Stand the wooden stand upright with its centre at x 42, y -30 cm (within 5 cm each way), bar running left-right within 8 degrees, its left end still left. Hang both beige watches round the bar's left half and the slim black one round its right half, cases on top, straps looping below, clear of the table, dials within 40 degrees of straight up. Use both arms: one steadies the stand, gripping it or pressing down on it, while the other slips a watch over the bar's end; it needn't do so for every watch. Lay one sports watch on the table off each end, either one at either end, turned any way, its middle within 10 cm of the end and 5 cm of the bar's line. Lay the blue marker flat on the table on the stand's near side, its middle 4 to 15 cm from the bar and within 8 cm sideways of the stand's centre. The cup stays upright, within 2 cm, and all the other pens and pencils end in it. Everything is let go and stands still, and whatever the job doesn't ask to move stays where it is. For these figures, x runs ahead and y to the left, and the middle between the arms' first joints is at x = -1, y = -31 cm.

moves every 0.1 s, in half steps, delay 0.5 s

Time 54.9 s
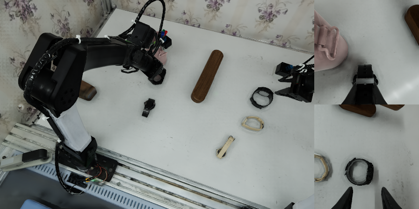C560 R597654354458581542533471590044 L497666382543583536566499425022

L503500503
L503500503
hold
hold
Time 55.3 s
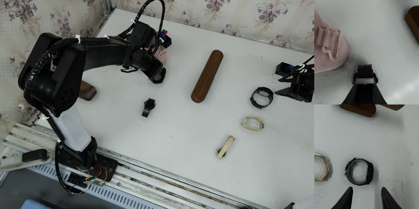C560 R597654354458581542533471590044 L497666383543582537565500424022

hold
hold
hold
hold
hold
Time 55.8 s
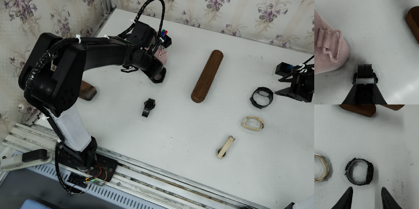C560 R597654354458581542533471590044 L497666383544582537565500424022

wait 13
L499500498500500500514
L499500498500500500505
hold
L499500498500500500495
hold
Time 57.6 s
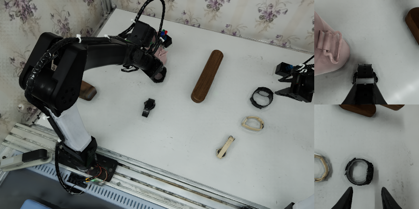C560 R597654354458581542533471590044 L497666383544582537565500424024

hold
hold
L499496498500500500519
L497494499500500500519
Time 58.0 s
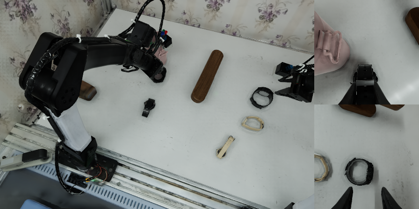C560 R597654354458581542533471590044 L497666383544582537565500424026

L493468492500500500510
L487442488
L491416486
L497398486506496498500
L529418485509492501508
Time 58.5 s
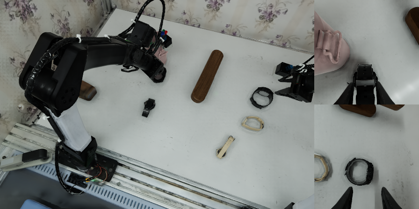C560 R597654354458581542533471590044 L497666383543582536565499424045

L554448480507486506508
L573470477508480510500
L575480484509474512516
L570490497511468511516
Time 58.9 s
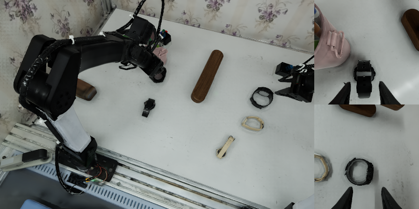C560 R597654354458581542533471590044 L496657382544582537565500424045

L567498502511464513508
L538500505508470510500
L541498506510470509515
L546496504512470510515
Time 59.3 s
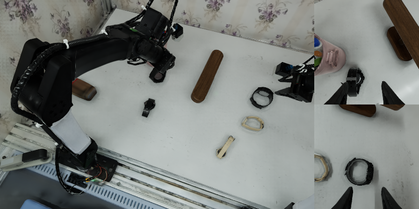C560 R597654354458581542533471590044 L509648377542581542567504425060

L566496505515468511508
L549500499512476508500
L542506499512474510511
L537508501511472511511
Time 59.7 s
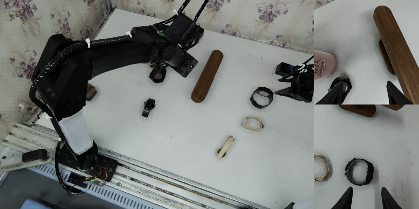C560 R597654354458581542533471590044 L520648375534581548573509432075

L546506504512472510506
L545510496512476510500
L518508497510480509500
L510506503510482509500
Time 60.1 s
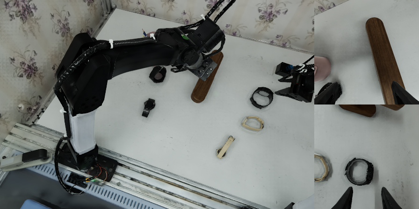C560 R597654354458581542533471590044 L531648374527580554578515439088

L506506504510482509500
L512506504509484507500
L513510500507486508500
L509512496507490508500
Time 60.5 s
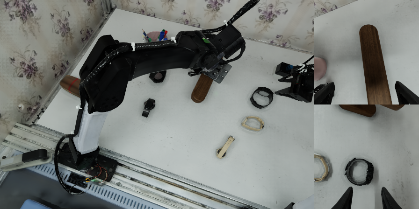C560 R597654354458581542533471590044 L541649373520578559582519446093

L509508501507490508500
L507508502507490508500
L509508501507490508500
L504508499507490508500
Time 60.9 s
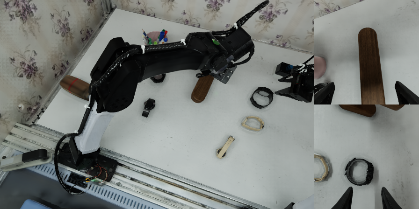C560 R597654354458581542533471590044 L544650374516577562585522451093

L497508499507492508500
L494506500507494506500
L493504503507494506500
L493504505506494504500
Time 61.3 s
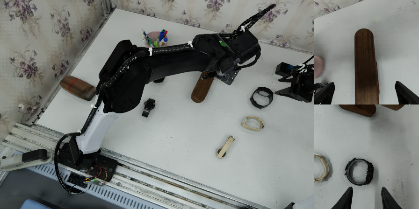C560 R597654354458581542533471590044 L546650374514577563586523453093

L493504505506494504500
L496506501504496505500
L498506501
L499504498
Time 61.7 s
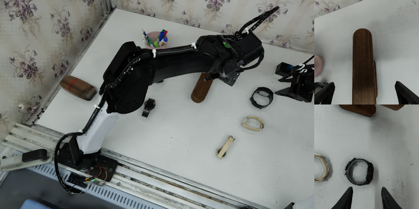C560 R597654354458581542533471590044 L547650373512576563586524455093

hold
L501494502
L501496502
hold
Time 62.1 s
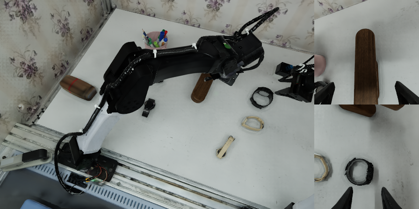C560 R597654354458581542533471590044 L546651374510575565586526457093

hold
hold
L497514503500500500493
L494530507500500500493
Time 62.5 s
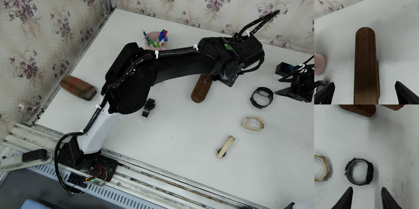C560 R597654354458581542533471590044 L546651374509575565586527457093

L492544507500500500486
L492548507500500500488
L495536508501502497493
L498526511
L496520512
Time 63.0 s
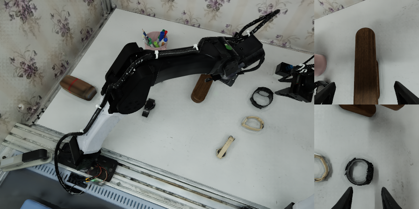C560 R597654354458581542533471590044 L546652374509575565586527457087

L496512512
L496510512
L495514510
L493516509
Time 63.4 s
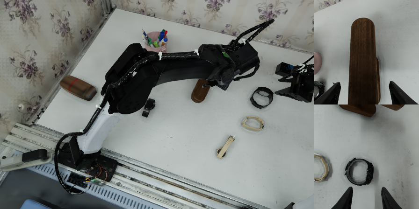C560 R597654354458581542533471590044 L545660373508576565586528457075

L492514507
L494508507
L497500508
L497498508
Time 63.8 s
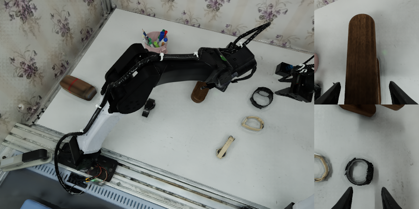C560 R597654354458581542533471590044 L545662374509575565586527457075

L496500506
L496500506499500498493
L495500504499500498493
L498496501499500498486
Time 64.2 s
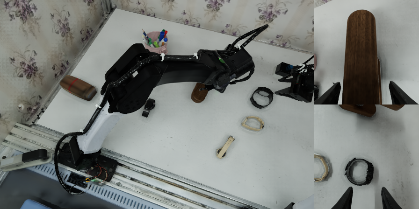C560 R597654354458581542533471590044 L544663374509575565586527457075

L500496500499502498486
L502492499499502498486
L502492499501500497486
L503492497501500497486
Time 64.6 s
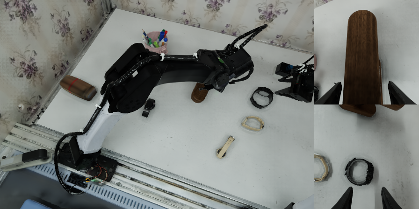C560 R597654354458581542533471590044 L544664375508575566586528457069

L502492495501500497486
L503492497499500498493
L503492497499500498493
L503492497499500498493
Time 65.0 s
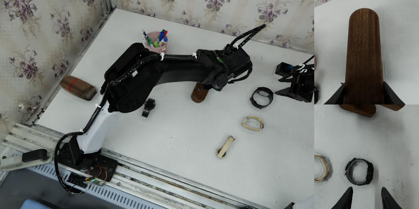C560 R597654354458581542533471590044 L543664375508575565586528457049

L503492497
L502492499
L500494500
L500494500
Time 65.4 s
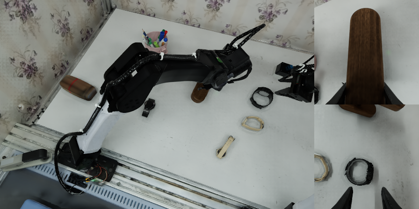C560 R597654354458581542533471590044 L543664375509575565586527457049

L502494499
L501494502
L501494502
L501494504
L501494502
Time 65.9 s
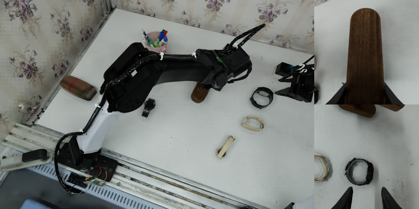C560 R597654354458581542533471590044 L543664375509576565586527457049

L501494502
L503494503
L503494503
L503484503
L503476503
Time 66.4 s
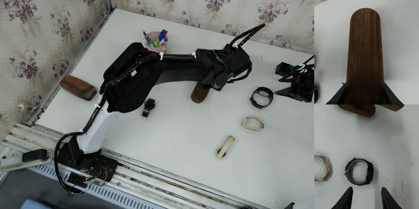C560 R597654354458581542533471590044 L543664375509576564586527457049

L505468502504508499490
L505464502503516497490
L505470502504532499490
L506482500504544499490
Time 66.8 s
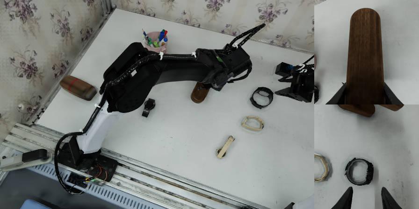C560 R597654354458581542533471590044 L543664375508576564586527457049

L508500503503552501490
L514508508502556499490
L520506507503560497490
L524500506504562494490
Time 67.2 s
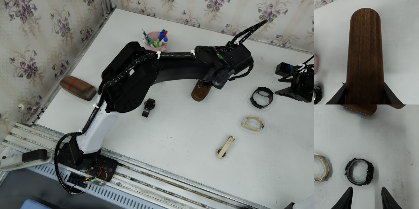C560 R597654354458581542533471590044 L544658374515576563582526450049

L527494503505564492490
L530490501507564491490
L530492499507566491490
L529492498505566492490
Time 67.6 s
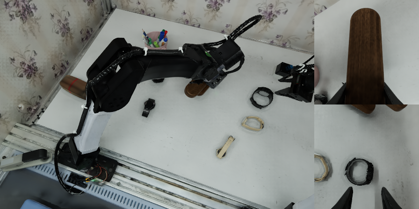C560 R597654354458581542533471590044 L542660373526578557569526433049

L529494498505566490490
L526492496505566490490
L525494493505568490490
L526494490505568490490
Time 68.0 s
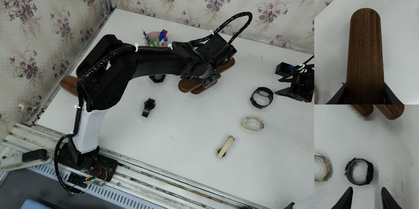C560 R597654354458581542533471590044 L543660373540579547549525416049

L528496489505568490490
L528496489503570490490
L528504489501570491490
L523520487498570494490
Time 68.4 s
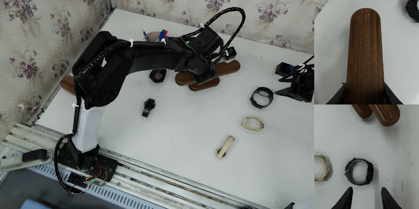C560 R597654354458581542533471590044 L543660374552579533524524406049

L516534481495564498490
L513538478493558498490
L510538477492544497490
L510538481492530497490
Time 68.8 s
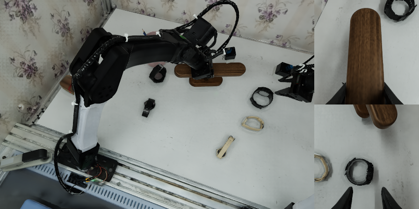C560 R597654354458581542533471590044 L545655374563576517495527404049

L509542484492520497490
L509546490492514495490
L510550492492512495490
L510550492492510495490
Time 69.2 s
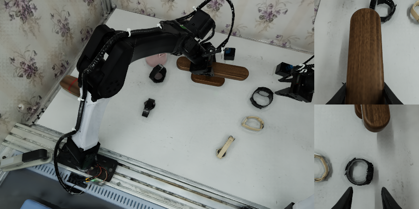C560 R597654354458581542533471590044 L546656374564577505475527407049

L508554493492510495490
L508552493490510495490
L508548493492510495490
L509542495492510495540
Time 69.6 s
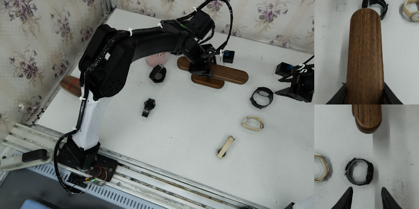C560 R597654354458581542533471590044 L546657373564577502471527408049

L509538495492508495540
L506540493492508497529
L502544493491508499506
L500546494490506502500
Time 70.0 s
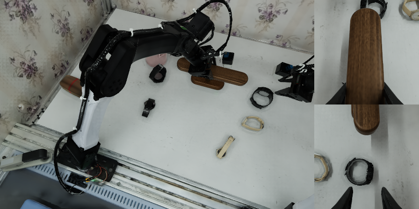C560 R597654354458581542533471590044 L546659373564577501470526408057

L495546491491504504500
L495532491493502505500
L497512493
hold
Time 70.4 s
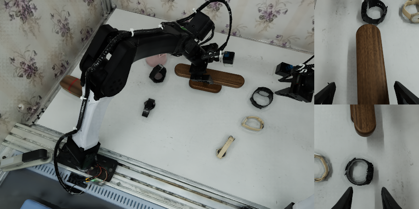C560 R597654354458581542533471590044 L548658373567574500469528409093

L500496500
L500496500
hold
L500496500
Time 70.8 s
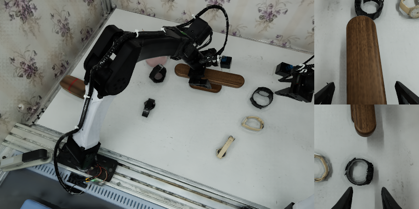C560 R597654354458581542533471590044 L547664372566575496467524409093

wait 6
L502496499
L501496502
L503496501
L498494501502494499493
L492494501500490500493
L488494502500486500486
L485492501502482499486
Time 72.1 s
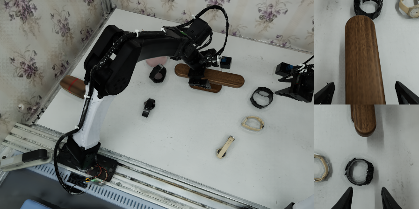C560 R597654354458581542533471590044 L547664372566575496467523408092

L490484502503486497488
L495478504505490496495
L500476506507492495486
L500482504505494496486
L499482503505496496486
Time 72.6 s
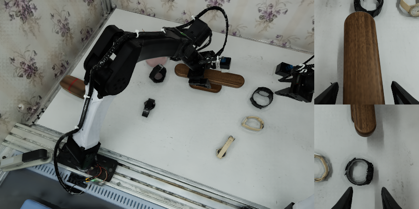C560 R597654354458581542533471590044 L545666371564577497471521407073

L499484503505496496486
L501484502503496497486
L501490502501498497486
L503490501503500497493
